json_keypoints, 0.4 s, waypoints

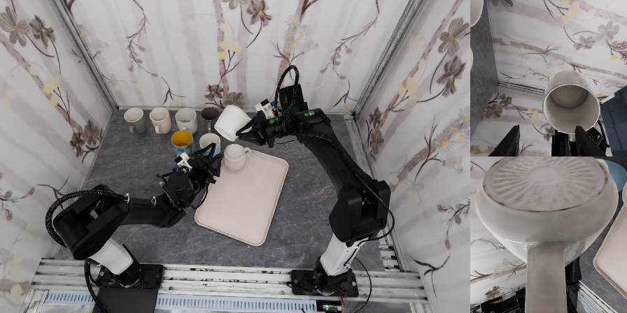R 364 -34 299, 12 87 -48, -4 -48 -88, 15. L 346 49 229, 89 -44 8, 6 30 95, 54. Camera -142 -36 921, 56 2 -83, 4 -100 0
{"right": {"points": [349.4, -138.4, 356.9, 365.1, -26.1, 314.1, 363.7, -42.8, 283.7]}, "left": {"points": [239.2, 102.5, 219.5, 348.5, 60.2, 264.4, 344.1, 38.4, 194.2]}}

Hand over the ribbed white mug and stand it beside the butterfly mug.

{"right": {"points": [352.9, -136.2, 367.4, 371.9, -25.4, 324.4, 373.1, -34.3, 306.6]}, "left": {"points": [246.6, 95.1, 232.2, 354.2, 55.5, 283.6, 352.2, 29.6, 213.8]}}
